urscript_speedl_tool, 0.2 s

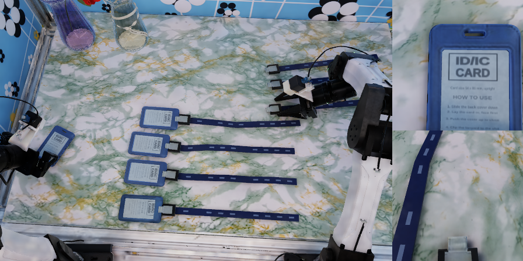R 233 831 427, -86 51 -4, -4 1 100, 45. L -433 823 291, 20 87 44, 90 2 -44, 90. Camera 852, -1 92 39, 100 1 0

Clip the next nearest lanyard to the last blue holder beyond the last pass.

speedl(in_tool([0.002, 0.002, -0.001, 0.00, 0.00, 0.00]), a=5) # right
rq_move(128) # right
speedl(in_tool([-0.002, 0.003, 0.002, 0.02, -0.01, 0.01]), a=5) # left
rq_move(3) # left
